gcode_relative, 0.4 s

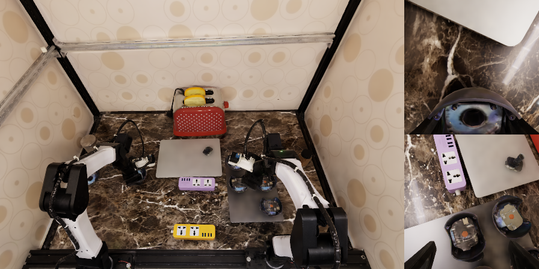R 283 -222 128, 27 52 -81, 93 -35 9, 86. L 350 232 20, 5 -16 -99, -93 -36 1, 72. Camera -110 -72 903, 61 0 -79, -4 -100 -3

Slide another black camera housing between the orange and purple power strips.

T1 G91 G1 X1.6 Y-0.1 Z13.7 A8.8 B-2.8 C-4.3 S86.9
T2 G91 G1 X-45.2 Y-19.0 Z0.1 A-0.2 B0.0 C-1.0 S66.5
